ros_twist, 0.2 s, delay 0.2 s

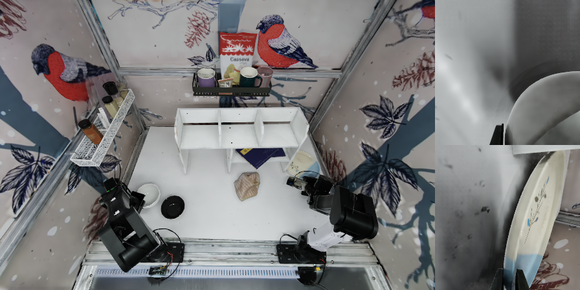R 350 -419 20, 82 -13 -56, 55 -12 83, 9. L 183 421 46, 24 -8 -97, 93 -27 25, 9. Camera -115 60 889, 63 0 -78, 1 -100 0

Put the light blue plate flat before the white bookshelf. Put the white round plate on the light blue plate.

right_twist: {linear: {x: -0.190, y: 0.003, z: 0.057}, angular: {x: 0.15, y: 0.19, z: -0.56}}
right_gripper: {position: 0.001}
left_twist: {linear: {x: 0.000, y: 0.000, z: 0.000}, angular: {x: 0.00, y: 0.00, z: 0.00}}
left_gripper: {position: 0.003}
